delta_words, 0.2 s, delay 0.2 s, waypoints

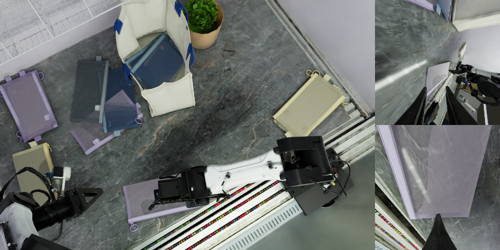R 16 988 54, -6 100 0, -16 -1 99, 0. L -265 924 37, 71 58 39, 52 -81 25, 35. Camera 1010, 0 97 26, 100 0 0

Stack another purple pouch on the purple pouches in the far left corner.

R right 5 down 13 near 1 tipaway 0 L right 37 down 13 near 42 cw 15 tipright 7 open 1
